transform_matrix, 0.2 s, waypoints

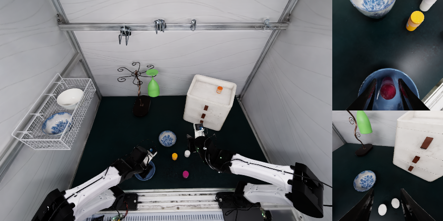R 279 -91 181, 88 20 -44, 21 -98 -3, 52. L 168 160 49, 37 -33 -87, -68 -74 0, 43. Camera -130 65 879, 64 -1 -76, -2 -100 0
right matrix: 0.433 0.209 0.877 0.279 0.067 -0.978 0.200 -0.091 0.899 -0.028 -0.437 0.181; gripper: 0.052
left matrix: 0.640 -0.676 0.365 0.168 -0.587 -0.737 -0.335 0.160 0.496 0.000 -0.869 0.049; gripper: 0.043

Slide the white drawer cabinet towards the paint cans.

right matrix: 0.457 0.435 0.776 0.306 0.236 -0.900 0.366 -0.125 0.857 0.016 -0.514 0.228
left matrix: 0.642 -0.686 0.342 0.166 -0.609 -0.727 -0.316 0.159 0.466 -0.005 -0.885 0.073
